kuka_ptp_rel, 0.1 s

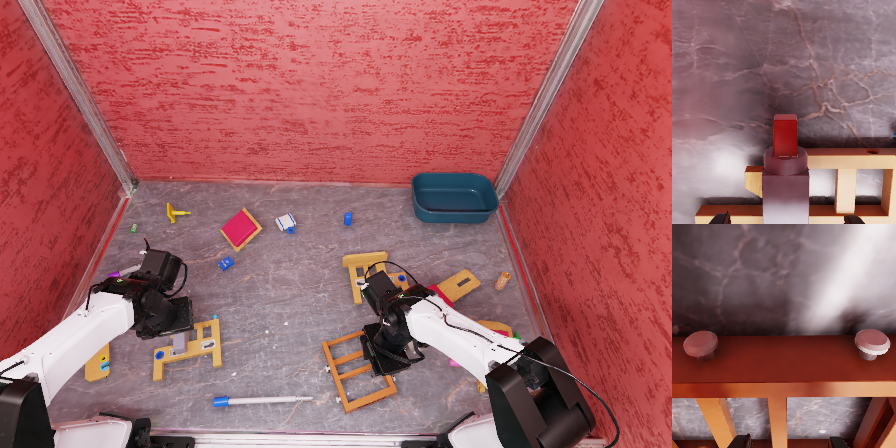R joints 32 82 47 -53 -16 101, 169 -150 47, -11 24 -97, -93 -36 2, 32. L joints -8 74 44 -47 -5 -22, 244 284 63, 24 6 -97, 25 -97 0, 49. Camera -117 -55 872, 63 -1 -78, 1 -100 2

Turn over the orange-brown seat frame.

R: PTP_REL {A1 0.22, A2 0.29, A3 -0.47, A4 1.03, A5 0.01, A6 0.35}
R: GRIP(31.7)
L: GRIP(47.9)
